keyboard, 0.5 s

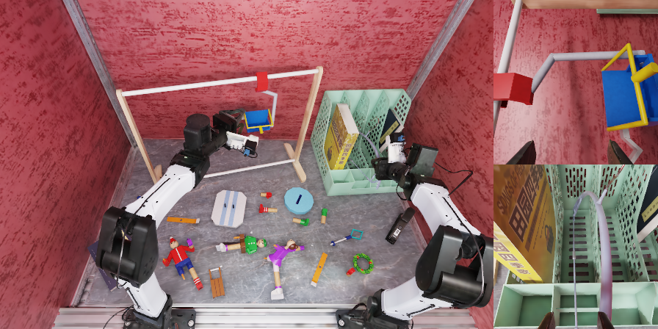R 466 676 570, -6 56 83, 100 0 6, 29. L -9 531 615, 62 4 78, -4 100 -2, 55. Camera 890, 1 77 63, 100 -2 0

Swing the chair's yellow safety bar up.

L> a1 f68 i8 e9 j1 x26
